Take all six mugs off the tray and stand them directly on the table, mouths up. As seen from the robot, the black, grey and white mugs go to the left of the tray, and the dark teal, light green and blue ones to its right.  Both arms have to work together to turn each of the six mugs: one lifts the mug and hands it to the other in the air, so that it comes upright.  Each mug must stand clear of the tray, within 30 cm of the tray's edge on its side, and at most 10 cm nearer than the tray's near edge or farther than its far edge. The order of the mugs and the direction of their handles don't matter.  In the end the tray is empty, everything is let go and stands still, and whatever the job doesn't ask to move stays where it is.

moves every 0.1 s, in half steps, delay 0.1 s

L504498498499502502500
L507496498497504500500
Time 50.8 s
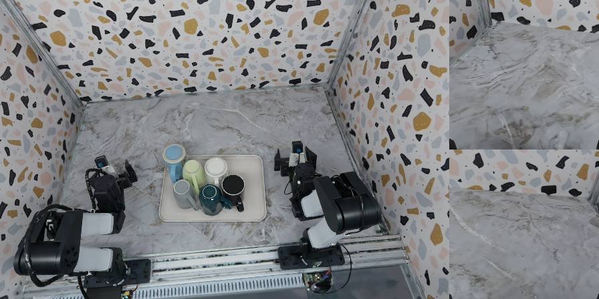C558 R555709384500519598599487503095 L395711369466527590593496536095

L518488494495510503500
L529482493491516505500
L550474486484526510500
L565474483474534513500
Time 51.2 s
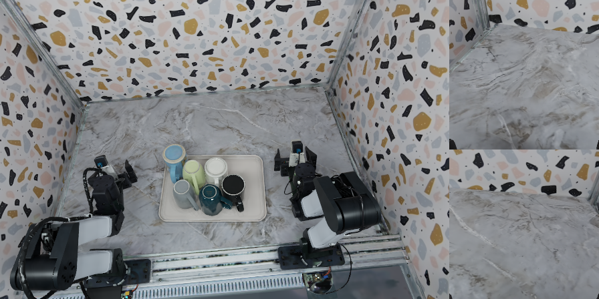C558 R555709384500519598599487503095 L397708368469528591594498533095

L583466480465546518500
L594468473457552522500
L608474462446560526500
L617482451439566531500
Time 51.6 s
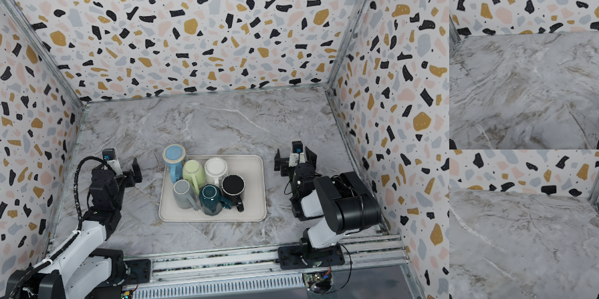C558 R555709384500519598599487503095 L410696366486532594599506512095

L622490442435570532500
L623494435435572535500
L621506430435572535500
L619514429438574535500
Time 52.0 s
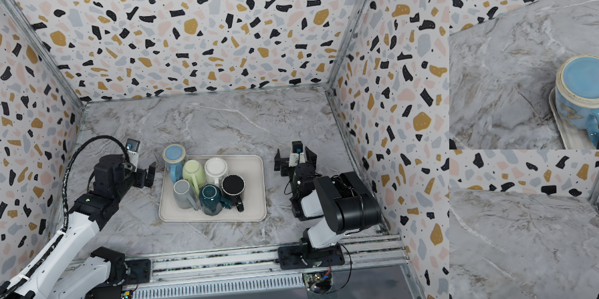C558 R555709384500519598599487503095 L430688361513553584595518474095

L618528428441574535500
L616538427442574533500
L613542427445574533500
L612540431449574531500
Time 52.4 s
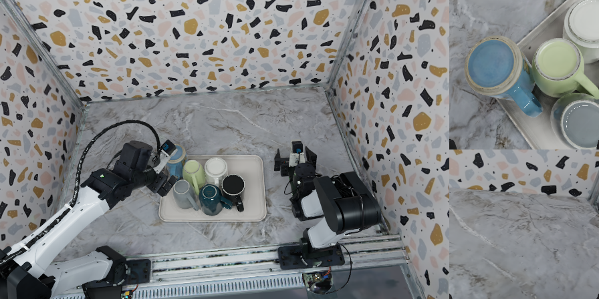C558 R555709384500519598599487503095 L451691353529578556574519435095

L604538435453570526500
L596534439456566523500
L577526444464556519500
L563520451469548516500
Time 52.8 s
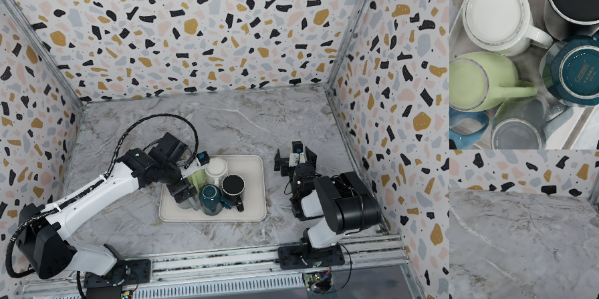C558 R555709384500519598599487503095 L469698347531592525545509411095

L541512459476536511500
L526506467480526509500
L513500474485516506500
L506496479490510502500
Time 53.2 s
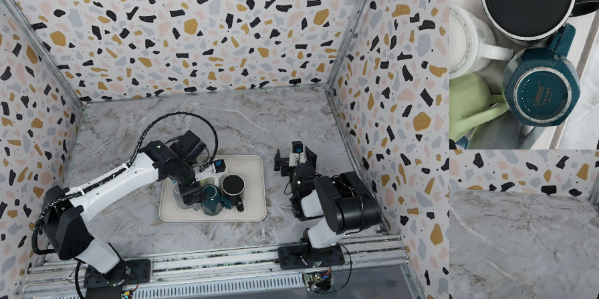C558 R555709384500519598599487503095 L476701343528595511529502404095

L502496481493508502500
L501496486494506501500
L503496487494506501500
L503496487494504501500
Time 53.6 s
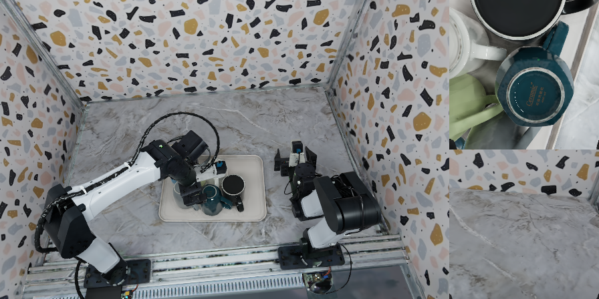C558 R555709384500519598599487503095 L476701342528596509527501404095

L503496490
L503496493
hold
hold
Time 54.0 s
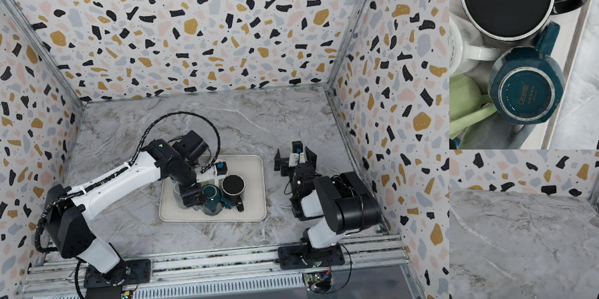C558 R555709384500519598599487503095 L476700340528596506526499403095

hold
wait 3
L503506503
L507512503
L513528506
